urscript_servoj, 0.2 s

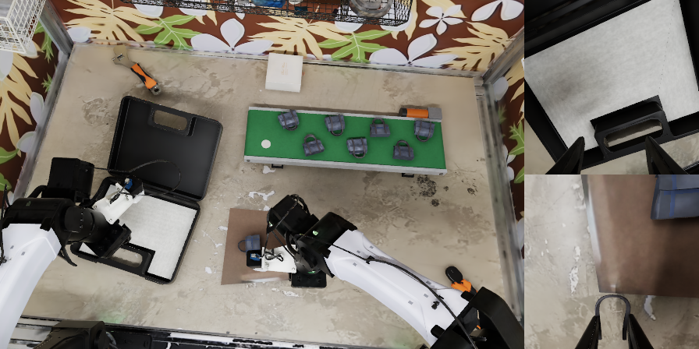R joints 46 96 61 -53 -4 -47, 187 -84 53, -5 6 -100, 100 6 -4, 26. L joints 3 72 46 -55 7 36, 224 298 90, 15 -11 -98, -57 -82 1, 55. Camera 62 -3 875, 37 2 -93, 8 -100 1
servoj([0.8088, 1.6840, 1.0560, -0.9233, -0.0669, -0.8271]) # right
rq_move(185) # right
servoj([0.0470, 1.2539, 0.8049, -0.9517, 0.1210, 0.6301]) # left
rq_move(108) # left

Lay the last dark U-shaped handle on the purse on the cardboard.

servoj([0.8603, 1.8199, 1.2459, -0.9680, -0.0193, -0.7856]) # right
rq_move(212) # right
rq_move(111) # left
